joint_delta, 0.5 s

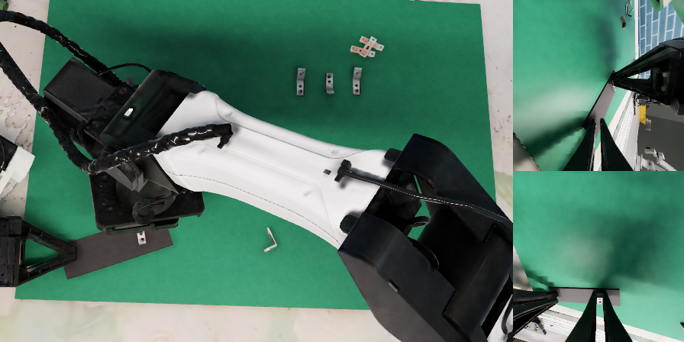R joints 55 124 93 -55 -6 44, 233 52 24, -6 13 -99, 17 -98 -14, 8. L joints -9 88 19 3 55 -15, 196 132 18, 8 -85 -52, -18 -52 83, 6. Camera 1 -3 854, 32 -8 -94, -4 -100 7

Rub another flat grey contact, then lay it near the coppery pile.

R497502504481527490492 L498513491473451501501
